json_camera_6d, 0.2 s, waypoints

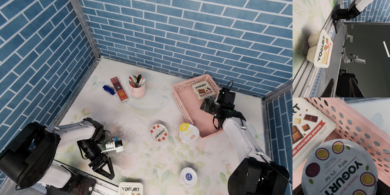R 378 53 768, 25 -9 96, 91 37 -20, 92. L -142 315 550, 67 72 -18, 12 -34 -93, 26. Camera 752, 0 -47 -88
{"right": {"position": [0.378, 0.053, 0.768], "rotation": [0.338, -0.925, -0.174, 0.908, 0.369, -0.200], "gripper": 0.092}, "left": {"position": [-0.142, 0.315, 0.550], "rotation": [0.734, -0.603, 0.312, 0.117, -0.340, -0.933], "gripper": 0.026}}

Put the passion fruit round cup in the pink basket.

{"right": {"position": [0.376, 0.057, 0.770], "rotation": [0.345, -0.925, -0.156, 0.907, 0.372, -0.196], "gripper": 0.092}, "left": {"position": [-0.142, 0.315, 0.549], "rotation": [0.736, -0.599, 0.314, 0.116, -0.346, -0.931], "gripper": 0.026}}
